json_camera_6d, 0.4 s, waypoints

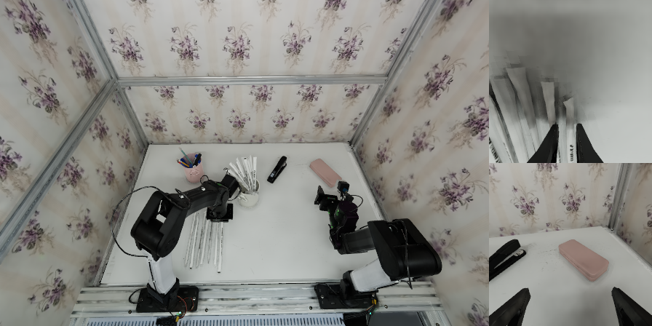R 356 112 900, 12 -64 76, 99 12 -5, 84. L -97 240 919, 0 60 80, 100 -1 1, 17. Camera 877, 0 -65 -76
{"right": {"position": [0.356, 0.112, 0.900], "rotation": [0.064, -0.762, -0.645, 0.991, 0.123, -0.048], "gripper": 0.084}, "left": {"position": [-0.097, 0.240, 0.919], "rotation": [-0.010, -0.802, 0.597, 1.000, -0.006, 0.008], "gripper": 0.017}}

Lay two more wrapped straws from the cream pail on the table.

{"right": {"position": [0.356, 0.111, 0.900], "rotation": [0.064, -0.761, -0.645, 0.991, 0.123, -0.047], "gripper": 0.084}, "left": {"position": [-0.082, 0.186, 0.858], "rotation": [0.306, -0.911, 0.276, 0.943, 0.250, -0.220], "gripper": 0.017}}
